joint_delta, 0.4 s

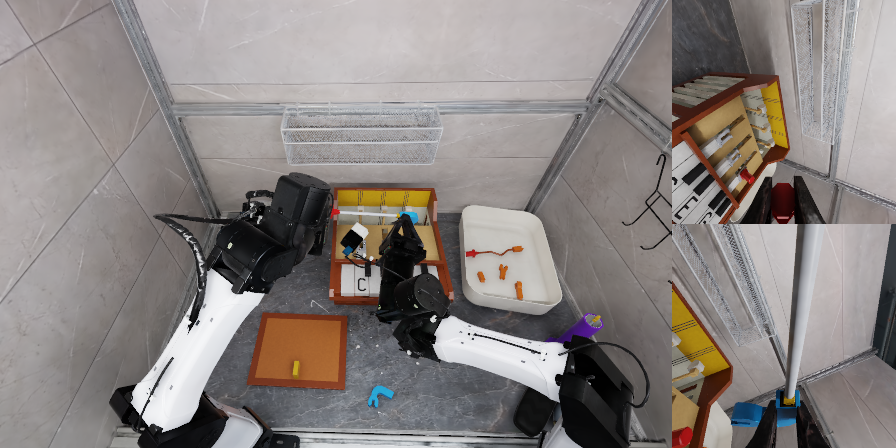R joints 59 102 73 60 63 -100, 358 3 390, 96 -12 24, -26 -27 93, 15. L joints -33 82 113 -65 -23 -100, 330 172 440, 86 -9 -50, 49 -12 87, 17. Camera -102 92 877, 67 7 -73, 8 -100 -2

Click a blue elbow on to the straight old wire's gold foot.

R493496494512519491485 L505496496503505499483
